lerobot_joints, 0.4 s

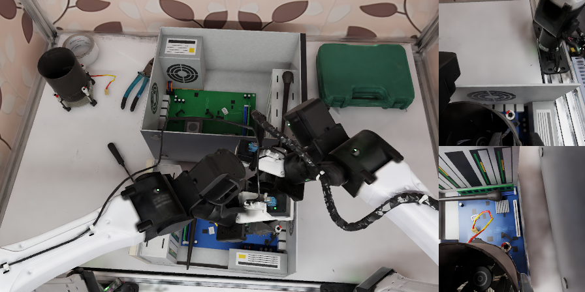R joints 35 79 69 -55 -24 -38, 224 -66 192, 9 57 -82, 98 -19 -2, 9. L joints -61 82 67 -33 26 26, 134 -70 207, -9 -75 -66, -99 11 0, 21. Camera -3 1 857, 41 2 -91, 0 -100 -2
{"right_j1.pos": 35.1, "right_j2.pos": 78.7, "right_j3.pos": 69.4, "right_j4.pos": -54.7, "right_j5.pos": -24.0, "right_j6.pos": -38.3, "right_grip.pos": 10, "left_j1.pos": -60.7, "left_j2.pos": 82.2, "left_j3.pos": 67.1, "left_j4.pos": -33.3, "left_j5.pos": 26.2, "left_j6.pos": 26.2, "left_grip.pos": 22}

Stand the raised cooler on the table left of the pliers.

{"right_j1.pos": 35.1, "right_j2.pos": 78.7, "right_j3.pos": 69.4, "right_j4.pos": -54.7, "right_j5.pos": -24.0, "right_j6.pos": -38.3, "right_grip.pos": 0, "left_j1.pos": -60.7, "left_j2.pos": 82.4, "left_j3.pos": 62.8, "left_j4.pos": -29.3, "left_j5.pos": 25.8, "left_j6.pos": 26.1, "left_grip.pos": 24}
